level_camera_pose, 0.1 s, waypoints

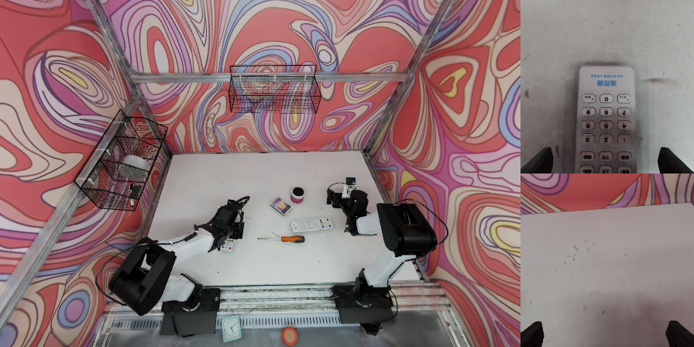R 356 814 563, -3 37 93, 100 7 0, 89. L -129 853 411, 8 82 57, 99 2 -17, 76. Camera 891, -1 77 64, 100 1 0
R589703391497537593600507500089 L468713353508582557599502483076

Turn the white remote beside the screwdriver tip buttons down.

L468716354509581558599501484076
